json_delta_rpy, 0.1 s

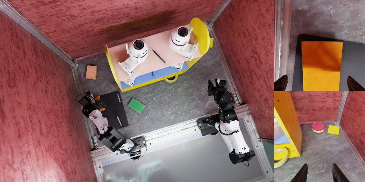R 269 -331 218, 93 -14 -35, -15 -99 1, 38. L 360 478 51, 26 4 -97, 15 -99 -1, 91. Camera 186 209 1328, 14 -4 -99, -29 -96 0

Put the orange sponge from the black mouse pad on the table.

{"right": {"grip": 0.42}, "left": {"position": {"x": 0.0, "y": -0.1, "z": -4.5}, "rotation": {"roll": -0.1, "pitch": 0.3, "yaw": 0.0}, "grip": 1.00}}
